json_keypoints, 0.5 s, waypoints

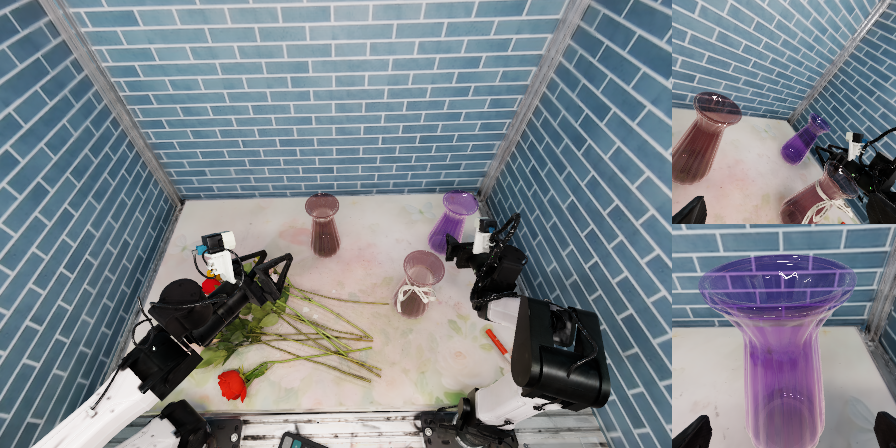R 437 -389 157, 97 3 -23, 3 -100 -1, 93. L 269 103 338, 79 -62 -5, -49 -67 55, 93. Camera -60 -25 846, 63 0 -78, -2 -100 -2
{"right": {"points": [320.0, -392.4, 184.5, 435.2, -332.5, 157.9, 438.3, -445.1, 156.5]}, "left": {"points": [174.9, 176.8, 343.8, 241.7, 65.1, 368.9, 296.9, 140.8, 306.5]}}

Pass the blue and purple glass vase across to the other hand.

{"right": {"points": [326.8, -394.4, 194.0, 440.9, -330.3, 172.9, 448.5, -442.6, 173.1]}, "left": {"points": [174.9, 176.8, 343.9, 241.7, 65.1, 369.0, 296.9, 140.8, 306.6]}}
